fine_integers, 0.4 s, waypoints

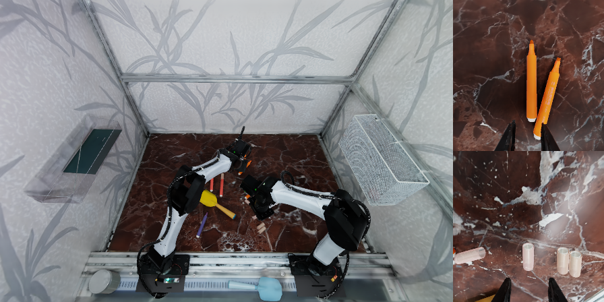R 196 -90 52, 0 1 -100, -88 -47 0, 38. L 458 -11 63, 50 -19 -84, -36 -93 -1, 26. Camera -112 59 884, 63 0 -78, 0 -100 1
19587,-9026,5223,-26846,16194,84,3777,45774,-1073,6305,28763,-5448,8379,2600

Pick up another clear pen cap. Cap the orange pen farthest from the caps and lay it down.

19775,-8945,2411,-26822,16209,91,3780,48550,-2690,2235,28689,-5591,8371,2580
